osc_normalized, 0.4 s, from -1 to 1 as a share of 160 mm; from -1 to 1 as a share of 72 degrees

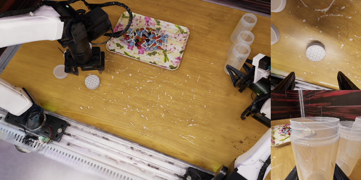R 417 -266 57, 57 82 -3, 82 -57 0, 55. L 200 193 85, -1 -1 -100, 42 -91 1, 71. Camera -97 -81 735, 40 15 -91, 34 -94 0

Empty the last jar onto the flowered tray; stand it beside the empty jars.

[-0.002, 0.002, 0.006, 0.001, -0.002, -0.001, 0.69, 0.000, 0.000, 0.000, 0.000, 0.000, 0.000, -0.54]
